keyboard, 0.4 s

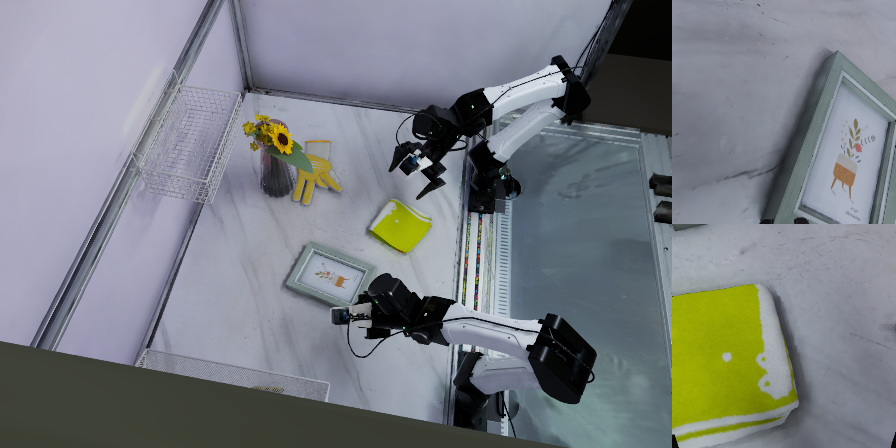R 180 1139 877, -55 79 -27, -66 -21 72, 94. L 35 1164 524, -64 69 35, -2 -47 88, 10. Camera 1264, 0 84 55, 100 0 0

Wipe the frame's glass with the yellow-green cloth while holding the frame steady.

R> d11 r1 s14 i2 q4 l4 L> d8 r3 w11 i3 e1 l2 x10
